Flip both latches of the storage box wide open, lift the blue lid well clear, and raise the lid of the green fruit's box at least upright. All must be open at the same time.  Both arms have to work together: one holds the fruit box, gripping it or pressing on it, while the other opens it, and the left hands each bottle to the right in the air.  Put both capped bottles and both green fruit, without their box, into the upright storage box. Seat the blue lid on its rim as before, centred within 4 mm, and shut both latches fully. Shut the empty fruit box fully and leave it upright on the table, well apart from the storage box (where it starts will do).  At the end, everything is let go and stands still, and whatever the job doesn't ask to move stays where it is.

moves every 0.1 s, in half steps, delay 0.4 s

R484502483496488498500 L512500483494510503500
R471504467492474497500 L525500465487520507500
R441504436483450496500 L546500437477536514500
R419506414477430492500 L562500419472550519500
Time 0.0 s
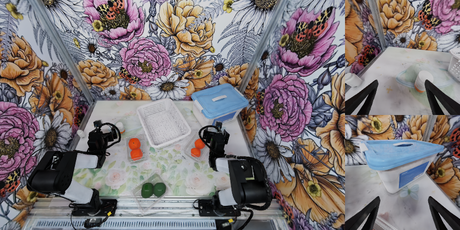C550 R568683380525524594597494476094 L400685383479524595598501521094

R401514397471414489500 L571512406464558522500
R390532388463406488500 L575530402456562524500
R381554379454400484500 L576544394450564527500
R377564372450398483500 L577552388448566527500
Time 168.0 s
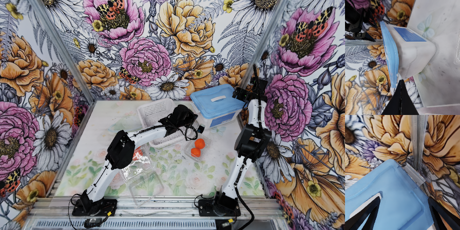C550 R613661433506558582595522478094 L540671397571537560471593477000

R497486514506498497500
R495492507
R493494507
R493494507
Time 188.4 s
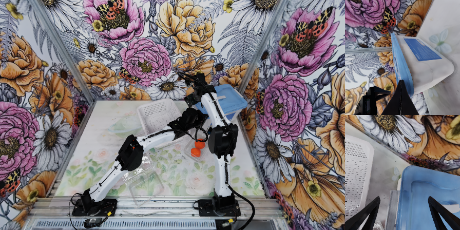C550 R537665425496578562584469544094 L555667394577524559480597486000

R508488499506500501500 L498526500
R516486494 L498526500
R521486494 L500526500
R526486495 L500526500
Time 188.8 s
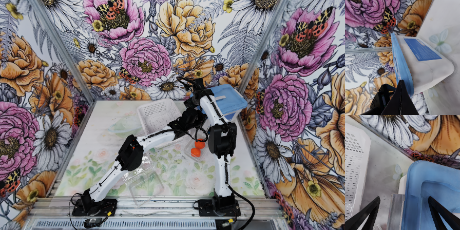C550 R537673425497580560584470545094 L555667394577524559480597486000

R526484497 L500526500
R518476496 L498526500
R510470495 L498526500
R505464493 L498526500
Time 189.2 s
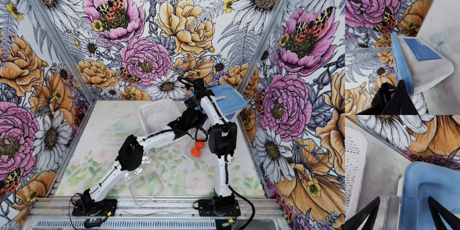C550 R540673427497579561585469543094 L555667394577525559480597486000

R505468493 L500526500
R509474493 L500526500
R513484493 L500524498
R517498492494496497500 L498526500
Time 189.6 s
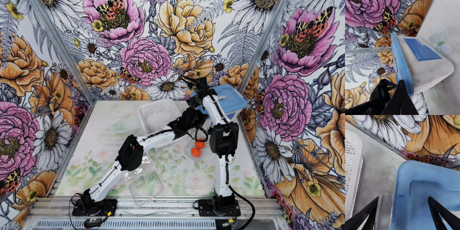C550 R542670427497578562585469542094 L555667394577525559480597486000

R519506492492496497500 L498524500
R521508494490496497500 L498526500
R520506496492496499500 L500526498
R522506496492496499500 L500524498
